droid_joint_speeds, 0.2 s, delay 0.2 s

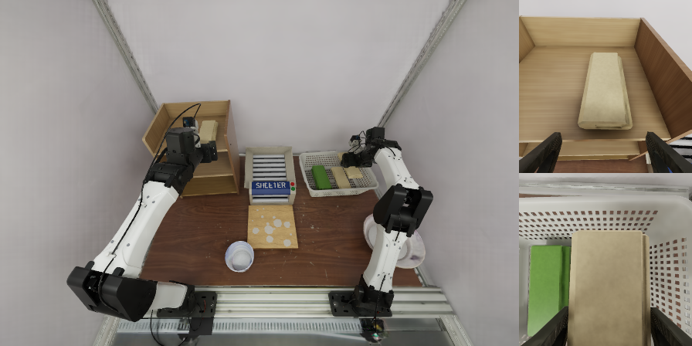R joints -12 130 126 -57 -7 -12, 551 -401 152, 49 2 -87, 3 -100 -1, 70. L joints -11 84 88 -28 -13 -6, 451 260 363, 91 5 -40, 6 -100 0, 87. Camera -42 39 795, 64 1 -77, 0 -100 -1

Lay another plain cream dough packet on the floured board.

[0.28, -0.46, -0.64, 0.21, 0.19, 0.27, 0.30, 0.00, 0.00, 0.00, 0.00, 0.00, 0.00, 0.03]
